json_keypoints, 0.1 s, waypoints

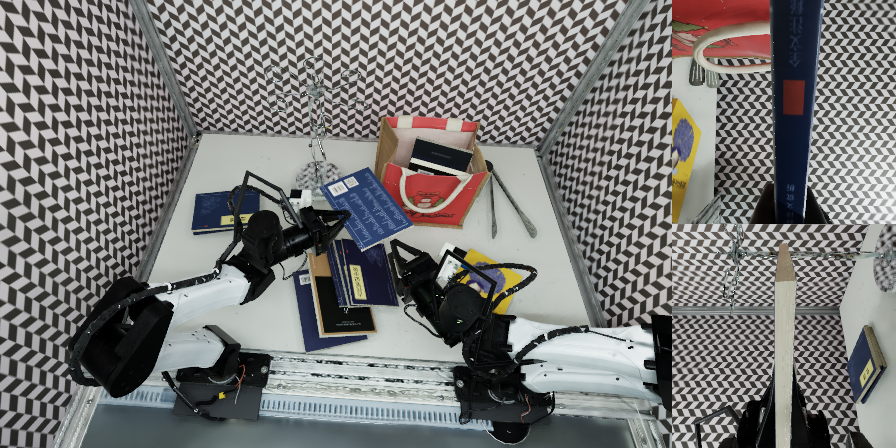R 194 -51 229, 84 54 -2, 0 -3 -100, 46. L 271 53 232, 54 -84 -1, 1 -1 100, 8. Camera -170 45 867, 55 3 -83, 6 -100 0
{"right": {"points": [93.6, -116.5, 231.2, 194.3, -50.3, 261.9, 194.1, -52.1, 196.2]}, "left": {"points": [205.6, 153.8, 232.8, 271.1, 53.1, 245.8, 270.9, 53.3, 217.3]}}

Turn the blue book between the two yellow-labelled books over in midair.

{"right": {"points": [94.6, -115.9, 235.9, 194.8, -50.0, 269.2, 195.0, -50.0, 202.9]}, "left": {"points": [205.6, 153.7, 234.4, 270.9, 53.1, 244.4, 270.9, 53.1, 224.4]}}
